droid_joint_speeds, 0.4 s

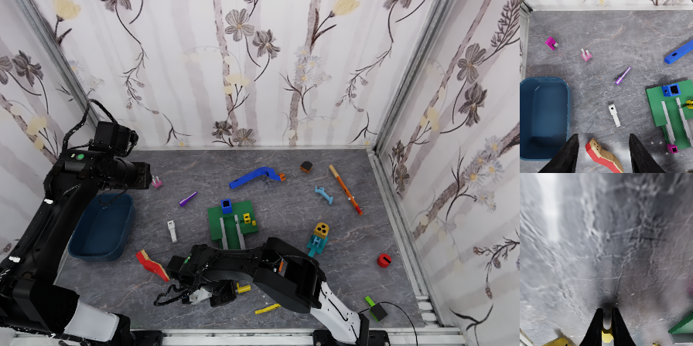R joints 71 126 92 -67 9 -32, 141 28 18, 7 -26 -96, 97 24 1, 7. L joints -8 86 94 -67 -4 -8, 363 271 284, 52 1 -85, 1 -100 0, 45. Camera -128 -65 903, 64 0 -77, 0 -100 0

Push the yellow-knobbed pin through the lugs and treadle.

[-0.02, -0.12, 0.15, -0.27, -0.02, 0.06, 1.00, 0.00, 0.00, 0.00, 0.00, 0.00, 0.00, 0.50]
